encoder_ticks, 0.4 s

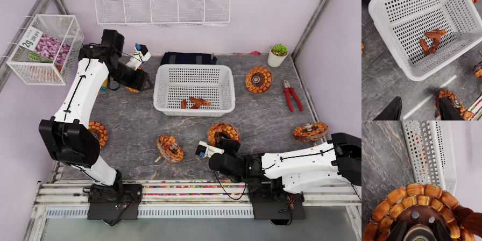R joints 80 68 22 -4 59 -25, 183 -97 108, 90 18 -40, 44 -25 86, 31. L joints -8 90 94 -71 25 16, 336 183 255, 29 -48 -83, -54 -80 28, 44. Camera -189 42 872, 51 1 -86, 0 -100 -2
2964,2821,2293,2003,2715,1764,31,1954,3070,3114,1242,2337,2230,44

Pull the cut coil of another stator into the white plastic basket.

2949,2802,2349,2005,2789,1708,0,1949,3097,3142,1219,2374,2237,43
